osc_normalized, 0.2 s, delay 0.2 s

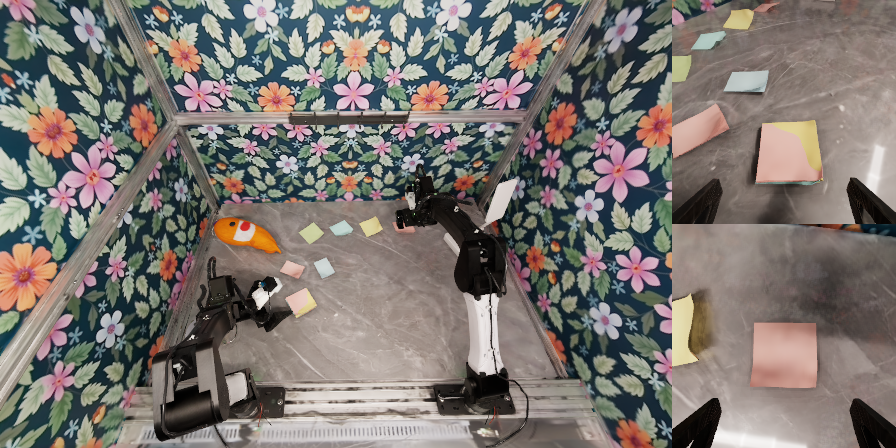R 563 -222 79, 44 6 -89, 15 -99 0, 93. L 253 228 82, 44 -75 -50, -86 -52 1, 92. Camera -122 62 893, 64 0 -77, -1 -100 -1

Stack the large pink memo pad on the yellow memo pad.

[-0.036, -0.003, 0.009, 0.000, 0.000, 0.000, -1.00, 0.000, -0.001, -0.004, 0.000, 0.000, 0.000, -0.99]
